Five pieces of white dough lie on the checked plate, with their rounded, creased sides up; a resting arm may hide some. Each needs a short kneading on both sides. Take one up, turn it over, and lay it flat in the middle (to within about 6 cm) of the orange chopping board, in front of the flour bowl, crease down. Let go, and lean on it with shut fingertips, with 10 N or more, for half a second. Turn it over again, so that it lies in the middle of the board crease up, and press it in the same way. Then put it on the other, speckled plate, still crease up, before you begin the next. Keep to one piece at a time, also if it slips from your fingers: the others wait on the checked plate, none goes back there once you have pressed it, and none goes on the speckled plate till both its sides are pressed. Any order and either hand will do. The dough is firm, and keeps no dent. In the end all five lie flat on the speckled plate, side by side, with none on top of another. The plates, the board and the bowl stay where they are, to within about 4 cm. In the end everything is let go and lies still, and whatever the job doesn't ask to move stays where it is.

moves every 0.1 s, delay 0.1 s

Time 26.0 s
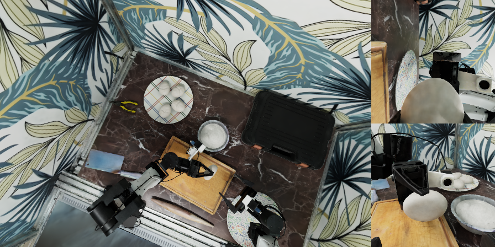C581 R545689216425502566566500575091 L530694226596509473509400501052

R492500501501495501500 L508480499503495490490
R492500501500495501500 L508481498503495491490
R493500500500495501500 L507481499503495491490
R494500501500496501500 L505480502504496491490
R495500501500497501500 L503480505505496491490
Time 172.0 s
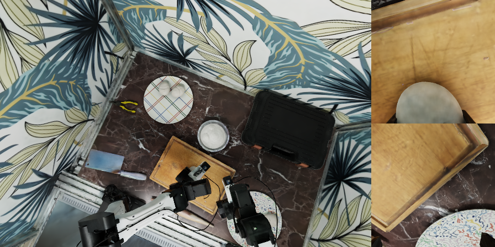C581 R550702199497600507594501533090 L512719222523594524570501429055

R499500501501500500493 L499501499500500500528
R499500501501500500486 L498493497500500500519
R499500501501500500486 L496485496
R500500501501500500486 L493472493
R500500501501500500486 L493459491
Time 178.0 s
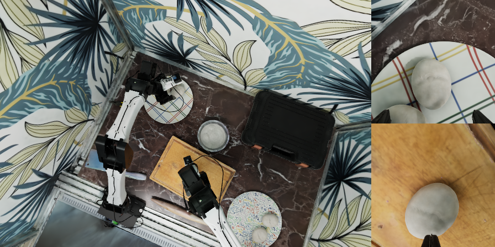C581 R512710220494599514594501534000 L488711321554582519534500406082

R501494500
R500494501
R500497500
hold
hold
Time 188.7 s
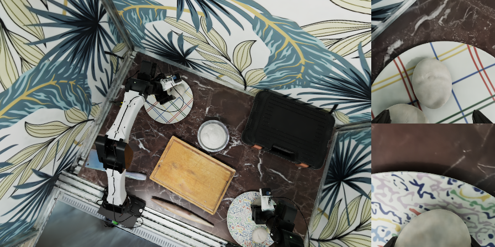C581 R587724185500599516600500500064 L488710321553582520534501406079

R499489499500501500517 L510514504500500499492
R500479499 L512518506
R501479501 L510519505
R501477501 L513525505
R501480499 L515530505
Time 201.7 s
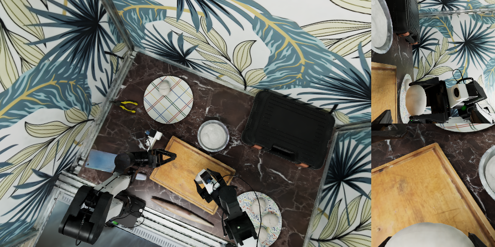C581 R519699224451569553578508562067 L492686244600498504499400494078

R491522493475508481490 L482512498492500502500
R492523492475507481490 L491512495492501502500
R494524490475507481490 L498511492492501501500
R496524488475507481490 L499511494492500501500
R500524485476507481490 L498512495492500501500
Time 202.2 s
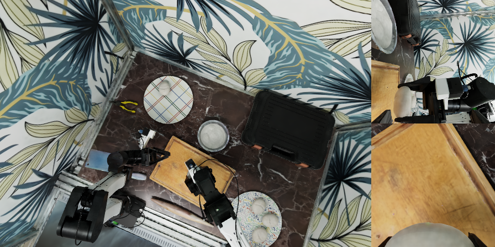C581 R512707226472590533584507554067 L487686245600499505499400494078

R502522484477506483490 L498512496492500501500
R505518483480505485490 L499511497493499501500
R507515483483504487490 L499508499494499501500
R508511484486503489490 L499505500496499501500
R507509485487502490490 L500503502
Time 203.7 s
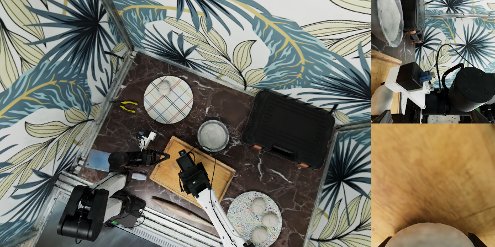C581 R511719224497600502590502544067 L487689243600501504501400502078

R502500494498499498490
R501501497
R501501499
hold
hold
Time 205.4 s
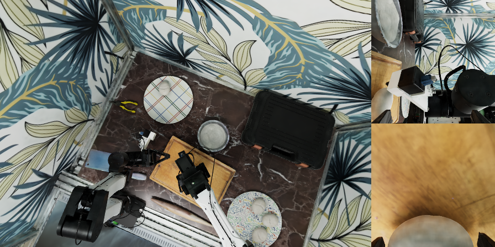C581 R511716222499600500589501545085 L486689243600501504501400501078

R502472495
R503484493
R504495492
R503496494
R501496496
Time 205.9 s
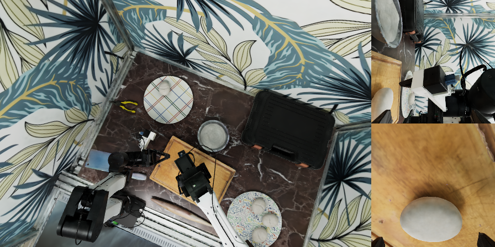C581 R511709222499600499589501545085 L486689243600501504501400501078

R500496498
R500496498
R500496499
R500496499
R500496499
R500496499
R500496500
R500497500
R500497500
R500497500
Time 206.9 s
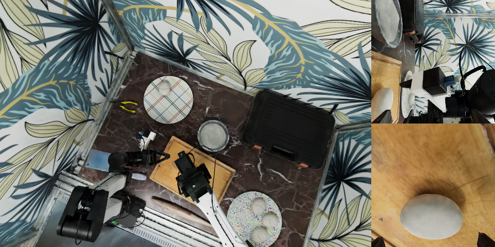C581 R511708222499600499589501545085 L486689243600501504501400501078

hold
hold
hold
hold
R500503499501500500493
R501504499501500500493
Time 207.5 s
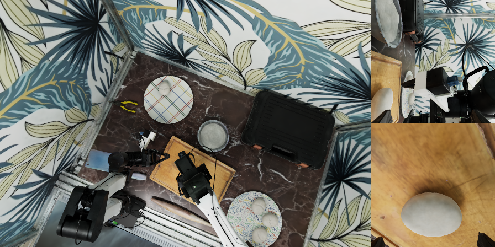C581 R511708221499600499589501545083 L486689243600501504501400501079

R500505500501500500486
R499503504502500501486
R498503505503500501486
R499504504502500501486
R498510505502500501486
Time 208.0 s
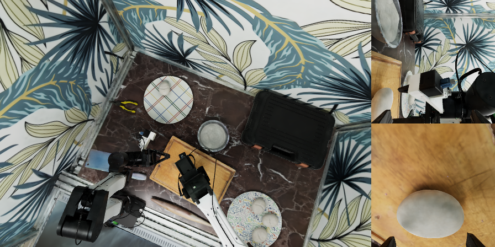C581 R512710220501600498589500545062 L486689243600501504501400501079

R498516505502500502486
R501525501499500500486
R503532497496500498486
R505538494493500496486
R508549489489500493486
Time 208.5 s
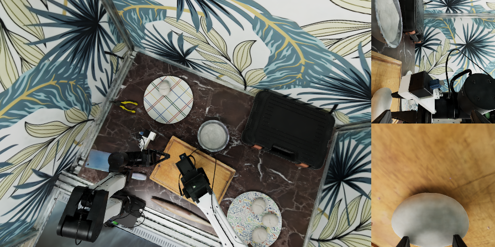C581 R512714219500600498589501545037 L486689243600501504501400501079

R511554487487501492486
R513559484486500491486
R513559484486500491486
R512559484486500491488
R513559484486500491491
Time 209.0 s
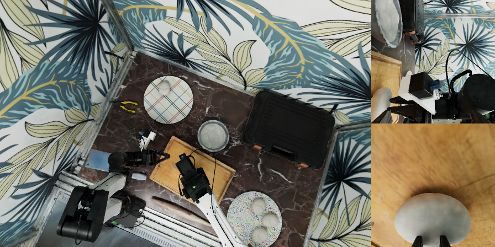C581 R512714219500600498589501545012 L486689243600501504501400501079

R514558484486500490493
R514558484486500490495
R514558484486500490500
R510544491490500493500
R505529498494500496500
R502515503499500498500
R499500509503501501500
R499489508
R499479508
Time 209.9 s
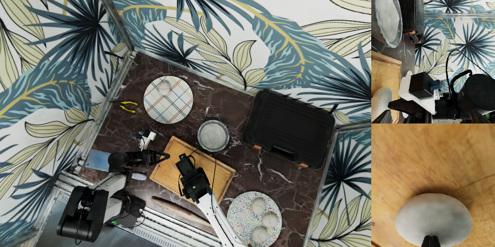C581 R512714219500600498589501545000 L486689243600501504501400501079

R499480508
R500486506
R502495502
R502498501
R501498503
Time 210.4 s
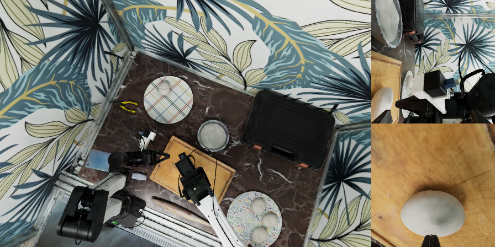C581 R512709220499600500589501545000 L486689243600501504501400501079

R500498504
R500498504
R500499504
R500501503
R500502502
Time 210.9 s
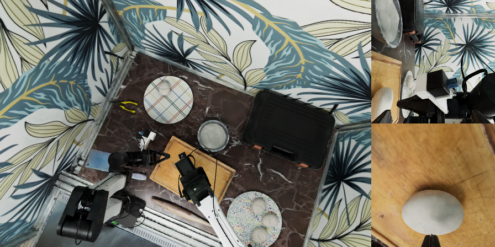C581 R511708221499600500589501545000 L486689243600501504501400501079

R500502501
R501503500
R501504500
R501506500499500499540
R501508500499499499540
R501511500499499499540
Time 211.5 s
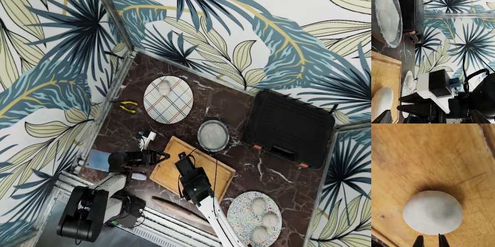C581 R511707221499600501589501545026 L486689243600501504501400501079

R501513500499499499540
R501515500499499499540
R502517500499499499527
R501522500499499500510
R501524500
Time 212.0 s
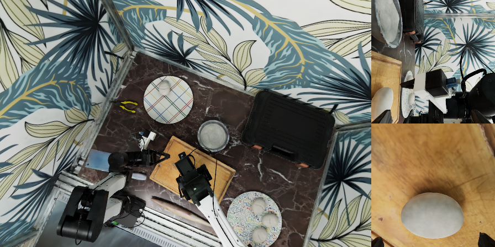C581 R511709221499600501589500545088 L486689243600501504501400501079

R501524501
R500520502
R499518503
R499518501
R500519500
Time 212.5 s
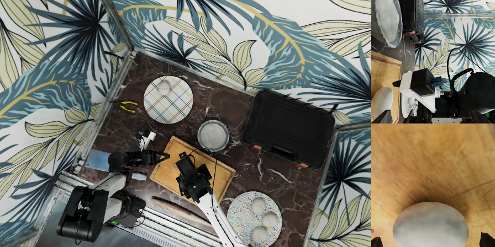C581 R512714221499600501590500544090 L486689243600501504501400501079

R500520499
R500518499
R500515500
R501514499
R501513498
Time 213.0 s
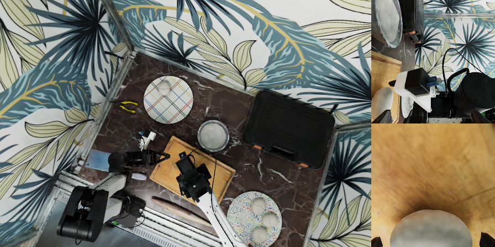C581 R511716222498600502590501544090 L486689243600501504501400501079

R502513498497499499500
R502513497497499499500
R502512498
R501507498
hold
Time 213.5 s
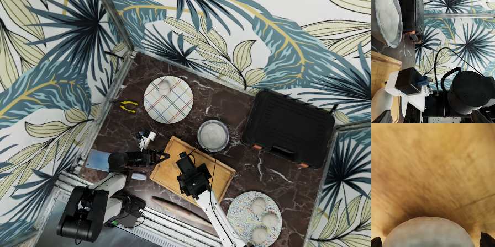C581 R512720221500600500589500545090 L486689243600501504501400501079

hold
hold
hold
R500499500500500500493 L500500500500500500505
R500499500500500500493 L500500500501500500505
R499499500500500500486
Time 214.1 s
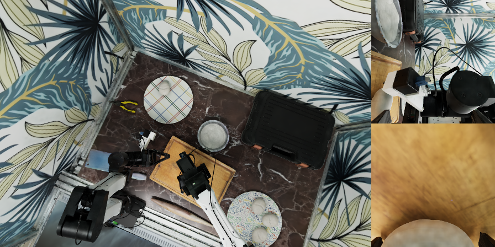C581 R512720221500600500589500545086 L486689243600501504501400501082

R500499500500500500486
R500499500500500500486
R500499500500500500486
R499485500507498505486
R499470501513496511486
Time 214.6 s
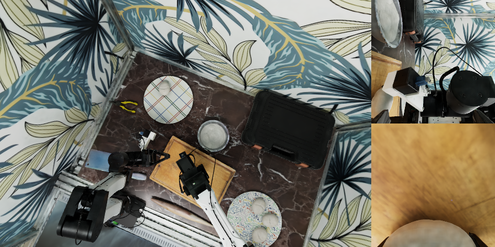C581 R512720221499600500589500545067 L486689243600501504501400501083

R499464502518494516486
R497459508523494520493
R494460516527493523493
R492462519528492524493
R492463521529492524490
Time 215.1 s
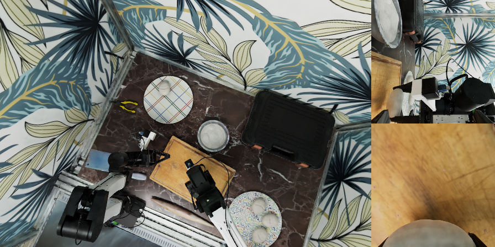C581 R517713217483597517586506551067 L486689244600500504500400500083

R492462522530491525490
R492460522531491525490
R492457523531491525490
R493455524532490526490
R494454523533490526490
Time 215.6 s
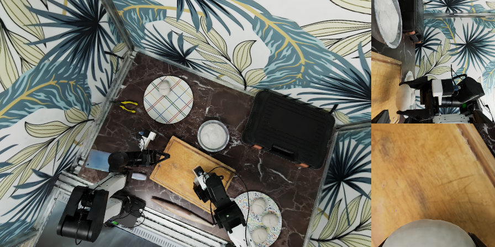C581 R520710219461584537580511559067 L486689244600500504500400500083

R496454521533489526490
R495452520534489525490
R495449520535488525490 L511500494499503500500
R496447519536488525490 L523500489499507500500
R497446517537488525490 L532500484499510500500
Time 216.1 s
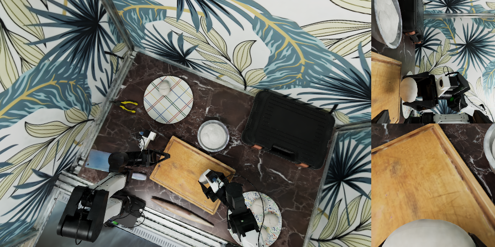C581 R525708222443564551574514565067 L488689243600501503500400500083

R498444515538487525490 L535499485500511500500
R499445512538487524490 L535499487500509500500
R500448510537487524490 L535499488500509500500
R499452506532488520490 L535501487499509500500
R497452503529489517490 L534501487499509500500
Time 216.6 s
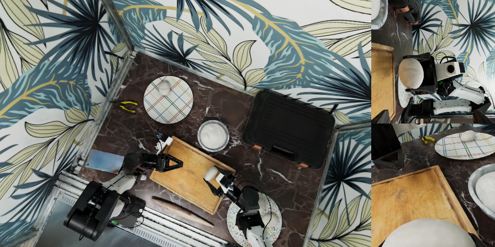C581 R529702226427531561567511574067 L502689235599500486500400499083

R496451501528490515490 L535500487498509500500
R498456499526491514490 L535499486499509500500
R498465497520493510490 L532498490499506501500
R498470495515495507490 L528500493498502501500
R497471494513496504490 L525501496
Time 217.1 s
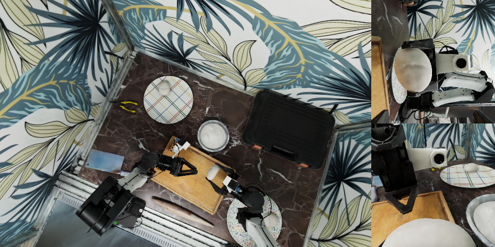C581 R529695228420508560560506580067 L515688228596499473499400498083

R497476495511497503490 L525503497497498501500
R498481496509497502490 L526501498
R498483496507498502490 L525500498
R499485497506498501490 L523499499
R500488498505499501490 L519500499
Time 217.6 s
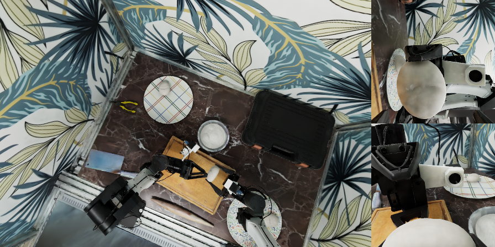C581 R529692227419503558558503581067 L525688226596499472499400499083

R500491499504500500490 L516501500
R501492500503500500490 L514502500
R501495500 L513501500
R501496500 L512501499
R500499501 L512500499
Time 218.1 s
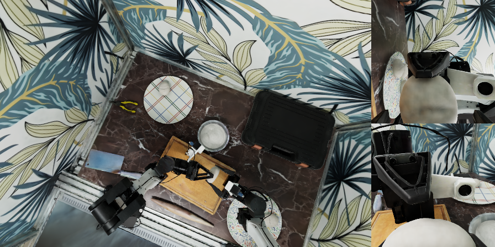C581 R529689227418500557557500582067 L530688225596499473499400499083

L511501499
L508501499
L505501500
L504501500
L503501499
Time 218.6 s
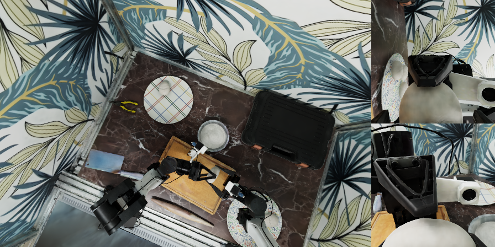C581 R529689227418500557557499582067 L532688225597499474499400499083

L503501499
L503500499
L502500500
hold
hold
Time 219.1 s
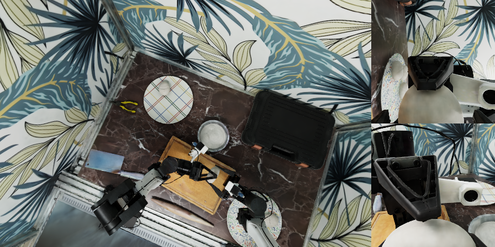C581 R529689227418500557557500582067 L533688225597500474500400500083

hold
L500500500500501500493
L500501500500501500493
L500500500500501500486
L499500500500500500486
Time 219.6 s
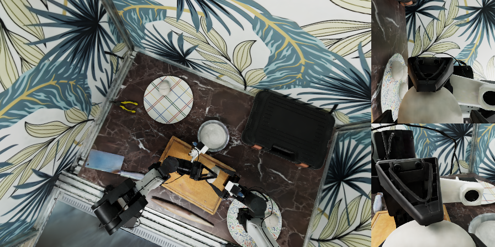C581 R529689227418500557557500582067 L533689225597500474500400501075

L499499500500500500486
L499499500500500500486
L499499500500500500486
L499499499500500500486
L500499499501500500486
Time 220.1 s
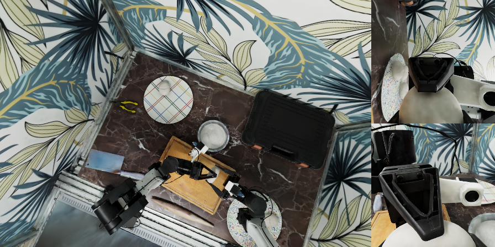C581 R529689227418500557557500582067 L533689225597500474500400501053

L500499499501500500486
L499499500501500500493
R500499501500500500526 L499499500501500500493
R500499501500500500526 L499499499501500500493
R512500492500501500518 L500498499
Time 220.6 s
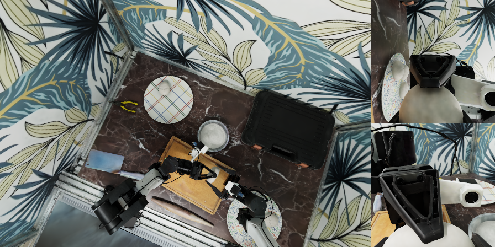C581 R529689227418500557557500582081 L533690225597501474502400502053

R523504482 L500495499502500498490
R530507474492503495500 L494494502508501503490
R528506469487504491500 L488495503513501510490
R520508467482504487500 L483498503517502515490
R516522466476505486500 L480507504518503519490
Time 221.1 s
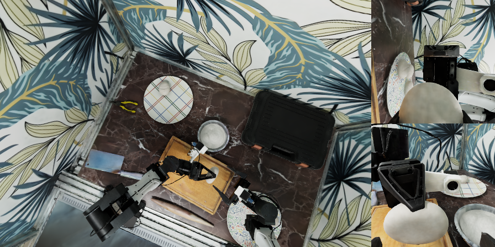C581 R539685223422505563563497578090 L531688225596508474507400495053

R513541466468506486500 L480521502516504524490
R512551466464508485500 L479530500514504527490
R512549468464509485500 L478533497514503528490
R512541470467510484500 L477531497515503527490
R511535472469510484500 L478530496516502526490
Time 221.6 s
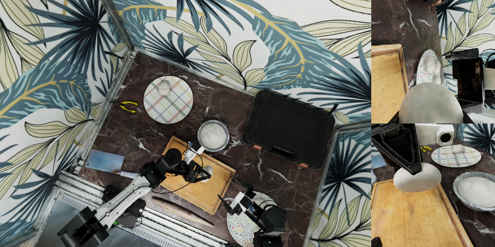C581 R544690213433537565571505570090 L524691226589539477532410470053

R509533471469510483500 L479528496517503525490
R508531472470509483500 L482526495518503524490
R509527473470510483500 L484524496518503524490
R509524474471510483500 L486523497519502523490
R509522475471511483500 L486522499519502523490
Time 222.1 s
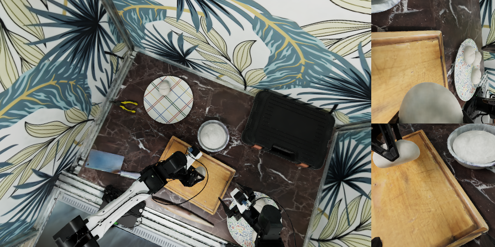C581 R546696208450566556579508560090 L518701223573567485554431452053

R510521476471511483500 L487521501519501523490
R511523476470512483500 L489520503520501523490
R511521477470512483500 L490521505520500522490
R510519477471513483500 L490525505519500523490
R510516478472512483500 L490528507518499524490
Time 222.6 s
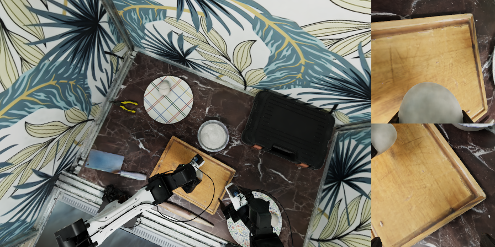C581 R548698205471587539587507549090 L515707221553585501565460435053

R510514478474512484500 L491526508517499523490
R510512479477510487500 L492519508514499518490
R509510479481508489500 L493515509512498515490
R508509479483507491500 L494513508510498512490
R506508481485506491500 L496513507509498511490
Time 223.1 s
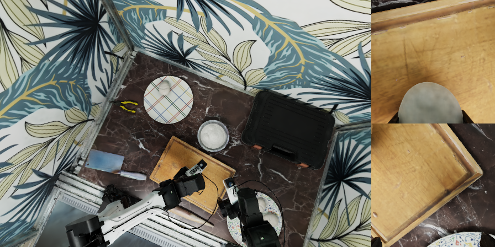C581 R549700204486596524592503540090 L513714221537592513569482430053

R504507483486505492500 L497513506508499511490
R504507484486505492500 L497513506508499510490
R504506484487504493500 L498512506507498510490
R504506484489504494500 L497509505506498508490
R504505484491502496500 L498506505504498506490
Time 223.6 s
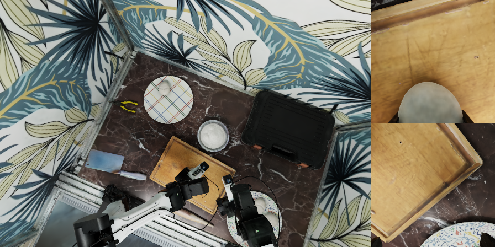C581 R549701203493599516594501535090 L513718221529594520569494428053

R503505484492502497500 L497504504503498504490
R503505486493501498500 L497503504502498504490
R502504488493501498500 L498503503501498504490
R502504490494501498500 L498504503501498504490
R501503493496500499500 L498504502501498503490
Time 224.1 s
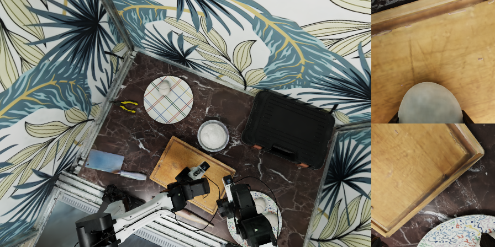C581 R550701201496599510594501533090 L513718222526594523570498428053

R501501495 L497503501
R500500498 L498502500
hold
hold
hold
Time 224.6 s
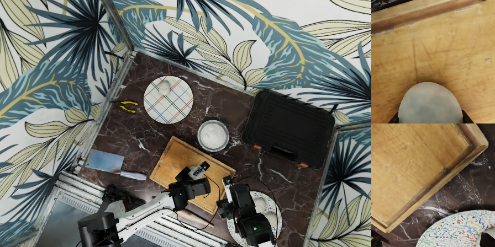C581 R550702199496600508594501533090 L512719223524594524571500429053

hold
R500500500500500500493 L500500499500500500528
R500500500500500500493 L500500499500500500528
R500500500500500500486 L500500499500500500519
R500500500500500500486
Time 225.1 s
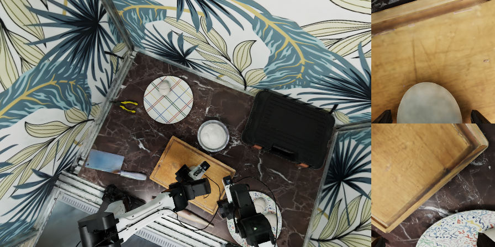C581 R550702199496600508594501533082 L512719223524594524571500429079

R500500500500500500486
R500500500500500500486
R500500500500500500486
R500500500500500500486
R500500500500500500486
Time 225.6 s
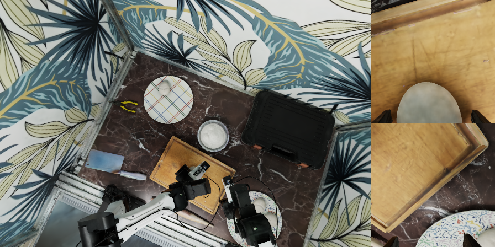C581 R550702199496600508594501533056 L512719223524594524571500430079

R500500500500500500486
R500500500500500500486
R500500500500500500486
R500500500500500500486
R500500500500500500486
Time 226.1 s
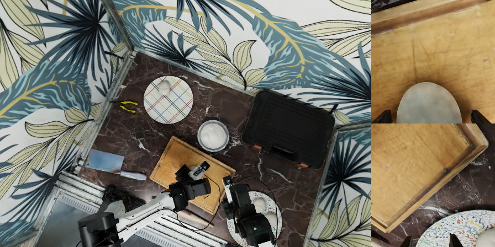C581 R550702199496600508594501533031 L512719223524594524571500430079

R500500500500500500486
R500500500500500500487
R500500500500500500489
R500500500500500500492
R500500500500500500495
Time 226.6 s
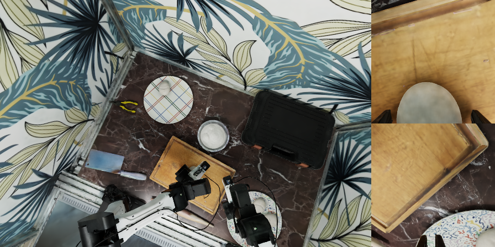C581 R550702199496600508594501533002 L512719223524594524571500430079

hold
hold
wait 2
L497493498
L495485496
L492472493
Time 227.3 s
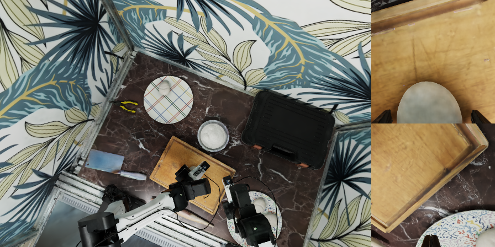C581 R550702199496600508594501533000 L512719222523594524571500429079

L492459492
L491453504501498497500
L489454515501495498500
L484464527501493500500
L481472535501492501500
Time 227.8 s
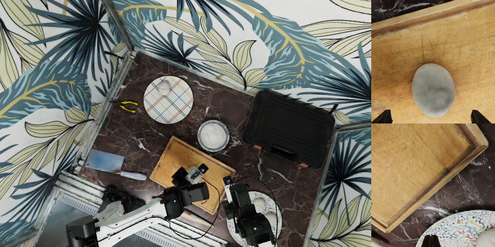C581 R550702199496600508594501533000 L508705223524594525573499432079

L481479539501493500500
L483481539501495500500
R488502506 L487483539501496498500
R477504513 L490484539501497497500
R467503520499500499500 L491488539501498497500
